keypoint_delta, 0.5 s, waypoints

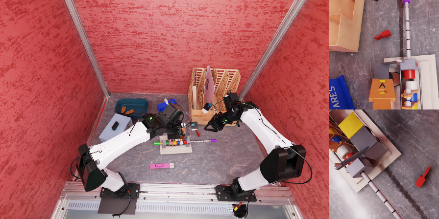R 262 673 435, -50 85 17, 59 19 78, 49. L 99 619 375, 57 74 35, 5 40 -92, 15. Camera 872, 2 77 63, 100 -2 0

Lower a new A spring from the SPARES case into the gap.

R523535462556533533527485541 L552485551446533443446560418
